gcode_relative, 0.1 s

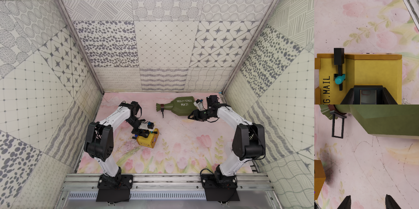R 369 -185 126, 25 60 -76, 17 -80 -58, 43. L 247 130 121, -25 -55 -80, -94 35 6, 34. Camera -128 62 882, 63 0 -77, 0 -100 0

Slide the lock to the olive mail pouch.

T1 G91 G1 X0.0 Y0.0 Z0.0 A0.0 B0.0 C0.0 S42.1
T2 G91 G1 X4.7 Y-8.5 Z-1.5 A1.1 B-0.3 C0.6 S0.0
